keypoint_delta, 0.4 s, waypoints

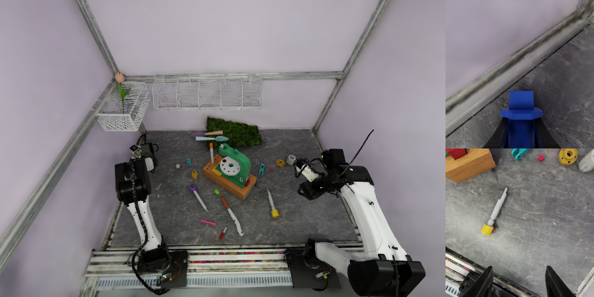R 337 688 342, -18 94 29, 86 1 52, 53. L -457 868 596, -55 69 46, 63 -2 78, 23. Camera 888, 0 78 63, 100 0 0

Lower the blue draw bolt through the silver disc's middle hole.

R500500500504500502496500498 L517472484502500500507499512
